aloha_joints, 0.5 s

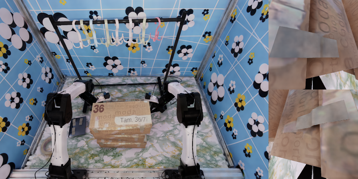R joints 6 129 98 -74 -43 -83, 364 -152 68, -26 66 -71, 94 1 -34, 0. L joints -6 130 100 -73 43 82, 370 149 68, -26 -65 -71, -94 1 33, 0. Camera -118 -51 879, 64 1 -77, 0 -100 -1
[-0.111, 2.268, 1.746, -1.275, 0.751, 1.426, 0.00, 0.105, 2.255, 1.717, -1.298, -0.753, -1.455, 0.00]

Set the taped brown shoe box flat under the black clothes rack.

[-0.153, 2.254, 1.739, -1.236, 0.860, 1.397, 0.00, 0.147, 2.244, 1.714, -1.252, -0.865, -1.430, 0.00]
